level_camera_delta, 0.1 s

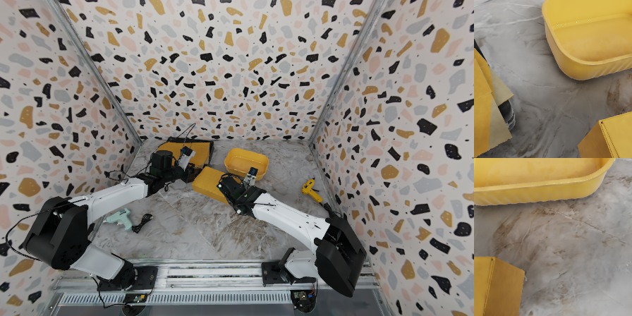R 46 644 352, 13 73 67, 93 15 -34, 52. L -182 631 462, 58 52 63, 78 -11 -62, 52. Camera 791, 1 77 64, 100 -2 0

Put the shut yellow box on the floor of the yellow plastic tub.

R510494551502485505501 L540509534493498499501
